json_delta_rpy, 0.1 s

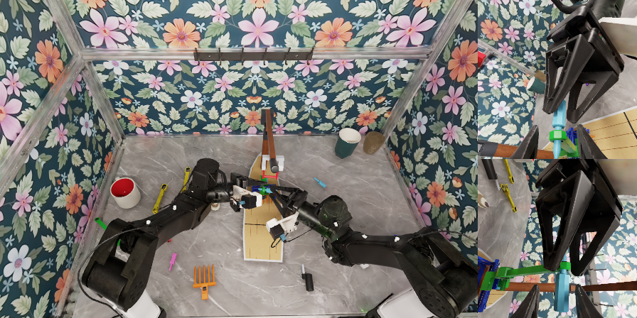R 331 -39 197, 63 78 -1, -2 3 100, 36. L 333 -1 207, 18 -96 -21, -68 3 -73, 40. Camera -107 72 900, 63 -1 -78, -1 -100 0

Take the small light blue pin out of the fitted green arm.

{"right": {"position": {"x": -0.1, "y": 0.1, "z": 0.4}, "grip": 0.39}}
